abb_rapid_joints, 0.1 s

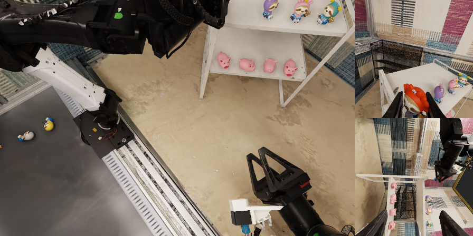R joints 18 60 13 63 -64 -79, 186 -88 244, 13 98 12, -7 -11 99, 73. L joints -47 60 64 0 -56 -6, 312 185 425, 99 17 2, 17 -97 15, 28. Camera -22 -80 700, 27 33 -91, 78 -63 0
T_ROB_R: MoveAbsJ [17.6,59.8,13.2,63.3,-64.4,-79.1], vmax, fine, tool0;
T_ROB_R: g_MoveTo 73.1;
T_ROB_L: MoveAbsJ [-46.8,60.3,64.2,-0.4,-56.3,-6.1], vmax, fine, tool0;
T_ROB_L: g_MoveTo 27.7;

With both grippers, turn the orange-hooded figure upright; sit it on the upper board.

T_ROB_R: MoveAbsJ [17.6,59.8,13.2,63.2,-64.4,-79.1], vmax, fine, tool0;
T_ROB_R: g_MoveTo 74.5;
T_ROB_L: MoveAbsJ [-44.9,60.5,62.4,-1.7,-54.4,-8.0], vmax, fine, tool0;
T_ROB_L: g_MoveTo 24.3;
